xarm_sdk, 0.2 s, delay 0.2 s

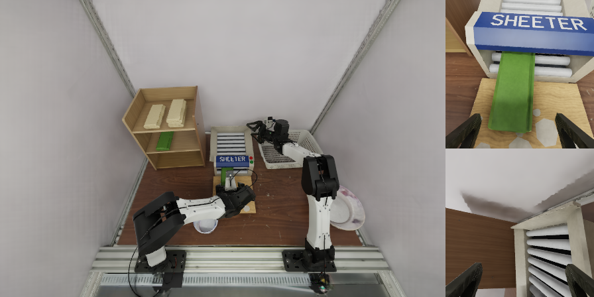R 609 -120 182, 63 74 -23, 11 -38 -92, 90. L 309 14 85, 83 5 -56, 6 -100 0, 90. Camera -42 39 795, 64 1 -77, 0 -100 -1
right.set_servo_cartesian([609.4, -119.5, 182.2, -104.0, -18.8, -35.9])
right.set_gripper_position(845)
left.set_servo_cartesian([308.7, 13.9, 84.8, 179.5, -55.8, 4.0])
left.set_gripper_position(844)

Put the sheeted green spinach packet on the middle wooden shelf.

right.set_servo_cartesian([609.4, -119.5, 182.0, -104.1, -18.7, -35.9])
right.set_gripper_position(850)
left.set_servo_cartesian([325.6, 24.6, 50.8, 181.7, -66.9, 2.5])
left.set_gripper_position(850)
